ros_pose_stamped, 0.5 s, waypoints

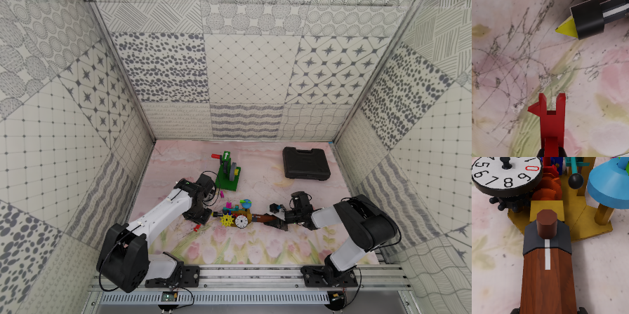R 223 -83 22, 9 86 -51, 99 -11 -1, 32. L 187 214 100, -1 0 -100, -42 -91 0, 7. Camera -116 76 888, 64 -1 -77, 0 -100 2
right_pose: {position: {x: 0.2228, y: -0.0830, z: 0.0225}, orientation: {x: -0.648, y: -0.577, z: -0.369, w: 0.333}}
right_gripper: {position: 0.0322}
left_pose: {position: {x: 0.1874, y: 0.2140, z: 0.0996}, orientation: {x: 0.976, y: -0.217, z: -0.003, w: 0.001}}
left_gripper: {position: 0.0069}

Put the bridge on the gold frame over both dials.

right_pose: {position: {x: 0.2231, y: -0.0830, z: 0.0225}, orientation: {x: -0.649, y: -0.577, z: -0.369, w: 0.332}}
right_gripper: {position: 0.0000}
left_pose: {position: {x: 0.2026, y: 0.1444, z: 0.1100}, orientation: {x: 0.811, y: -0.585, z: 0.000, w: -0.007}}
left_gripper: {position: 0.0000}
